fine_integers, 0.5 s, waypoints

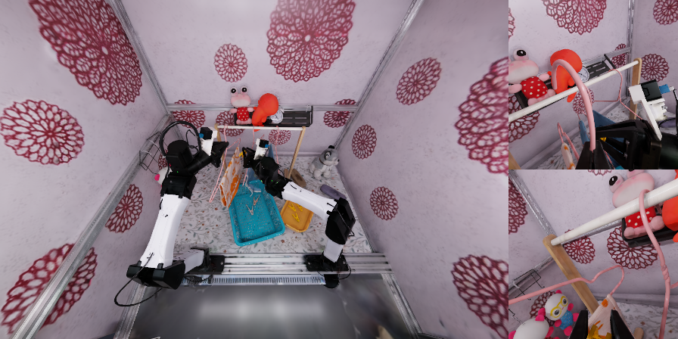R 419 93 390, 86 51 9, 49 -74 -46, 19. L 345 168 490, 74 -67 -2, -67 -73 -10, 3. Camera -112 56 891, 63 0 -77, 0 -100 0
41880,9336,39040,-17383,-531,-16641,1878,34532,16814,49035,18031,-8081,18385,308

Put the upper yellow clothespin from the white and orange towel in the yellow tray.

30452,2386,32059,-19429,-3421,-15383,1696,35256,17265,49769,17265,-8573,18390,0
